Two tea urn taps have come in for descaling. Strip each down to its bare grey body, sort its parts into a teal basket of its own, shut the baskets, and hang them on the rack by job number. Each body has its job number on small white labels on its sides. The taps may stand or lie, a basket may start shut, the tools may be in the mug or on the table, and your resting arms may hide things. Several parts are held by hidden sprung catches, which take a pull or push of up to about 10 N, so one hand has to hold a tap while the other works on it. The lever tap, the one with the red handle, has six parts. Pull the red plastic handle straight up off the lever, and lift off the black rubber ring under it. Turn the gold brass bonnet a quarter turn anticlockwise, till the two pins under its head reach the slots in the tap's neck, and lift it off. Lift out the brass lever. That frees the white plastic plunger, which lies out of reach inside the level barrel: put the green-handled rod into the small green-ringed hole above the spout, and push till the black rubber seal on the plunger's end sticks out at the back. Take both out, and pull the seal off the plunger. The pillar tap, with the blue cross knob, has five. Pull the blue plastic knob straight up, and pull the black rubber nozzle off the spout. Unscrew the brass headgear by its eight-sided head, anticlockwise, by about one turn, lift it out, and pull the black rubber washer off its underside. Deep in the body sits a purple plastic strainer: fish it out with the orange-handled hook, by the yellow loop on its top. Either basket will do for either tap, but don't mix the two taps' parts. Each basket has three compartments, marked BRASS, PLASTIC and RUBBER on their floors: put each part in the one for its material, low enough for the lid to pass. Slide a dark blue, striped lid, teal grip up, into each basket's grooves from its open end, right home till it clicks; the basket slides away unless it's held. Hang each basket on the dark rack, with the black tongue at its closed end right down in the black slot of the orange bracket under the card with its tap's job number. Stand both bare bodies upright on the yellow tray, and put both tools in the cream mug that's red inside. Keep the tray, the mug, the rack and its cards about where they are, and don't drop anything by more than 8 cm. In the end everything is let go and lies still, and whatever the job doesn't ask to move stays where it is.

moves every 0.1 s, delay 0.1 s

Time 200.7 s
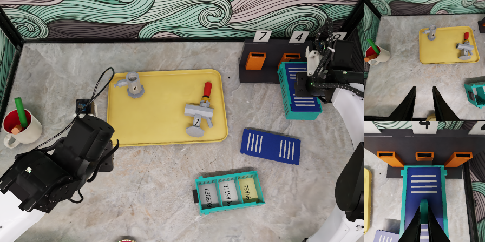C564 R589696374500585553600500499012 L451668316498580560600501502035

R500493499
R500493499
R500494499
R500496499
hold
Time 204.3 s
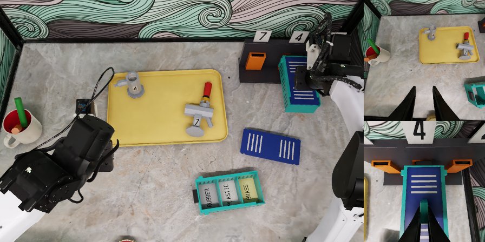C564 R590698381502584554600500497012 L451668316498580560600501502035

R499499501
hold
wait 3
R497499499
R494499499
R494499499
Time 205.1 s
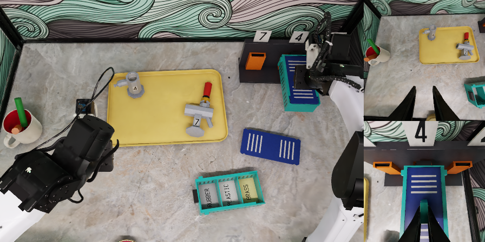C564 R590698382502583555600500497012 L451668316498580560600501502035

R496499499
R499499498
R501499498
R501499498
R501499498
R500499498
R500499498
R500499498
R500499498
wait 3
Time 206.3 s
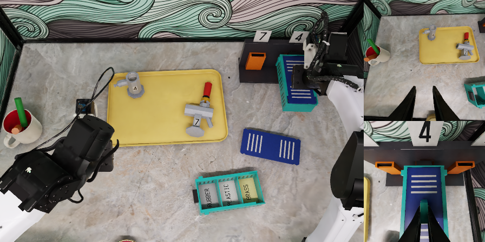C564 R588698382501584555600500497012 L451668316498580560600501502035

hold
R500498499
R500498499
R500498500
R500497500
R500497500
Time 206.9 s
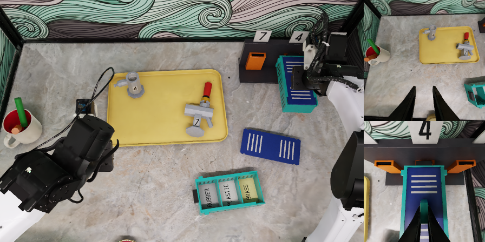C564 R588698381501584555600500497012 L451668316498580560600501502035

R500498501
hold
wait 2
R501503501500500499490
R501506501
R501506501
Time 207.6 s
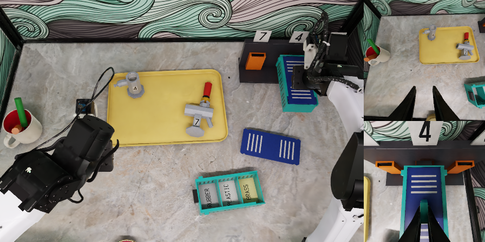C564 R588698381502584555600500497012 L451668316498580560600501502035

R501509502
R501511503
R501510503
R501510503
R501509502
